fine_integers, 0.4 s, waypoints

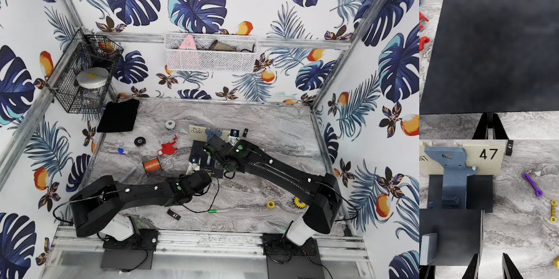R 269 -63 188, 51 -6 -86, -15 -99 -1, 26. L 247 70 73, 69 -14 -71, -17 -99 2, 4. Camera -144 17 936, 56 0 -83, 3 -100 2
26935,-6339,18767,29956,-2277,8295,2554,24678,6990,7311,28206,-2293,11517,449

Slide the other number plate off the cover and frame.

26934,-6340,18761,29966,-2307,8268,2550,25087,10736,7062,28349,-2278,11732,0
